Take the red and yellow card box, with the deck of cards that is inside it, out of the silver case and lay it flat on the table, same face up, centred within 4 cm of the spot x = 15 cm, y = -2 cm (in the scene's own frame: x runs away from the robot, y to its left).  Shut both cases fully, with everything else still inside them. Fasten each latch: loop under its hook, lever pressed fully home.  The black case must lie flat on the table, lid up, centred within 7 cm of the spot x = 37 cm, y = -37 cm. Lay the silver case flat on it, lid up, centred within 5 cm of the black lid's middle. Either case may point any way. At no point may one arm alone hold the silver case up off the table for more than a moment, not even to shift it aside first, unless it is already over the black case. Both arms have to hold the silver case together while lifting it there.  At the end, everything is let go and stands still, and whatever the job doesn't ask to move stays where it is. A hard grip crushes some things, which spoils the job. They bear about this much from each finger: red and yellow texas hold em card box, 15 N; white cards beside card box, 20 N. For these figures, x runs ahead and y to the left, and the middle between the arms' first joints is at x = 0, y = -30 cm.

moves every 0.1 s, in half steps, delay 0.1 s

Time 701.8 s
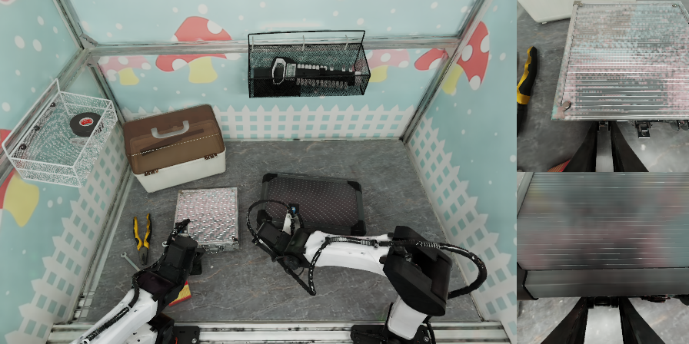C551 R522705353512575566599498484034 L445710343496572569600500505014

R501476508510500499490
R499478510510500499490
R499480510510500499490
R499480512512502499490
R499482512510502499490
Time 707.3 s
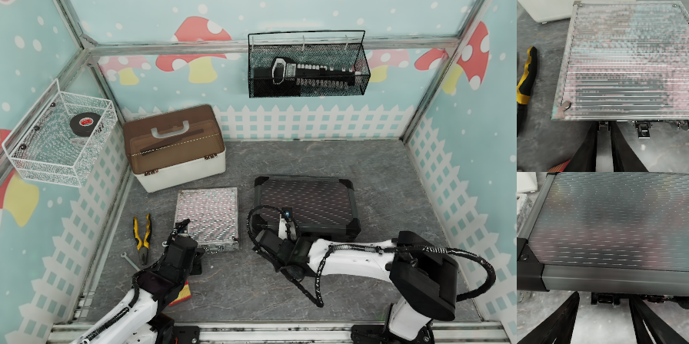C551 R518704351503571570600497499062 L445710343496572569600500506014

R506524498490510505500
R506516498488510505500
R496492468490506507500
R485468441492504507500
R458482429501492514500
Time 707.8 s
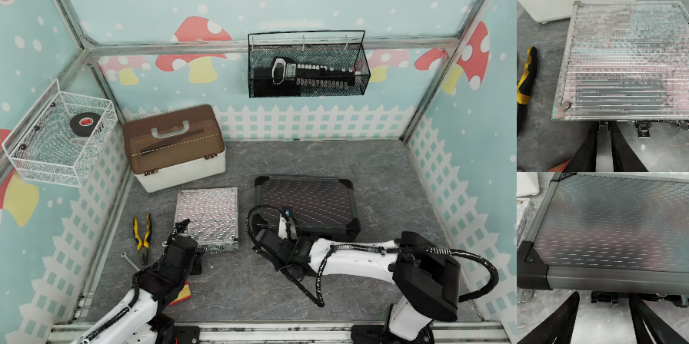C551 R518700351503568573600497499062 L445710343496572569600500506014

R440522420499482516500
R434576419495472512500
R430602423493468509500
R445600438486474505500
R433598439488470507500
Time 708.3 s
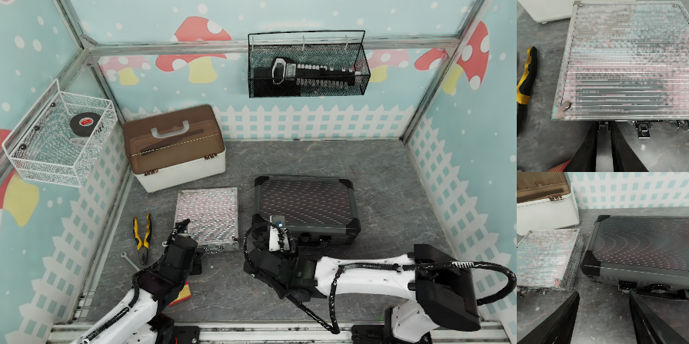C551 R506689344486551585599507511062 L445710343496572569600500506014

R425602438490464507500
R441606440486466503500
R431606437488462503500
R421600436492458505500
R431602439488462503500
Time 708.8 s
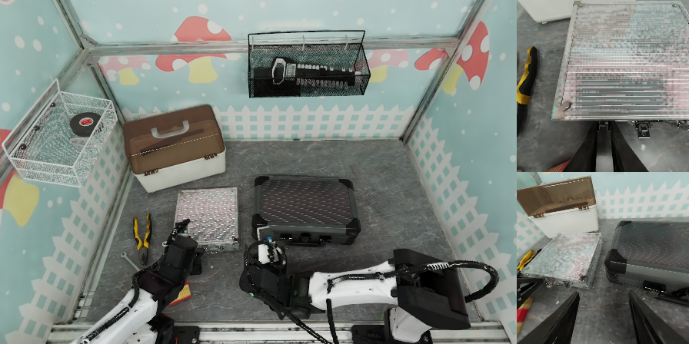C551 R496690339473538588596512525062 L445710343496572569600500506014

R425606434492456503500
R417600434496452504500
R427598439492456503500
R419602442492454501460
R408600447492454501460
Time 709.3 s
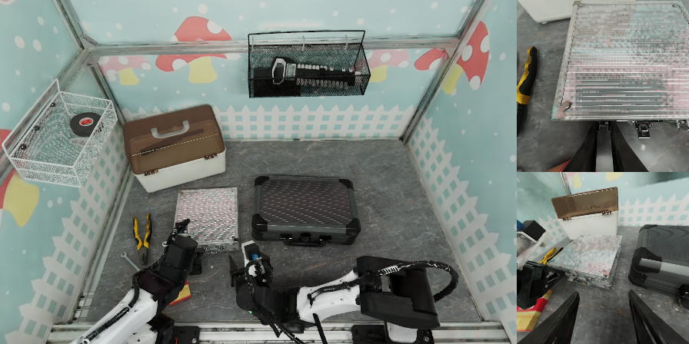C551 R485693334460525588592513538052 L445710343496572569600500506014

R406606447490454499468
R400606454488454499488
R405598459484454501494
R411598463482456499500
R423602464482458495500
